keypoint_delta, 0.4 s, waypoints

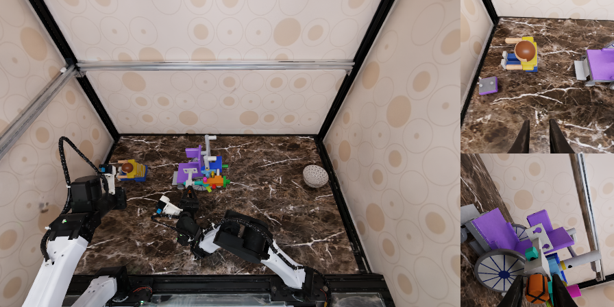R -158 750 425, -5 -5 100, 37 -93 -3, 32. L -385 676 381, -5 65 76, 100 0 7, 20. Camera 888, 1 77 64, 100 -1 0

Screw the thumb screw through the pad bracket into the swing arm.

R502500497504507500487493500 L500500500504500501495500500
